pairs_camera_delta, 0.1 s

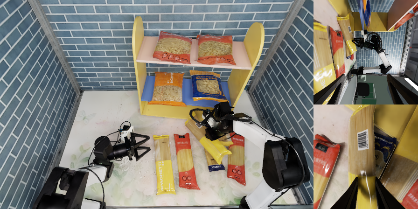R 277 157 930, -17 39 91, 89 -32 31, 33. L -42 171 774, 96 -21 18, 0 -66 -75, 92. Camera 882, -1 -64 -77

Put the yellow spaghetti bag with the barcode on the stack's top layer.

R: position x=+7 y=+28 z=+10 rotation rx=-4.0 ry=+2.3 rz=-2.5 grip=-16 | L: position x=+0 y=+0 z=+0 rotation rx=-0.1 ry=+0.0 rz=+0.0 grip=+1
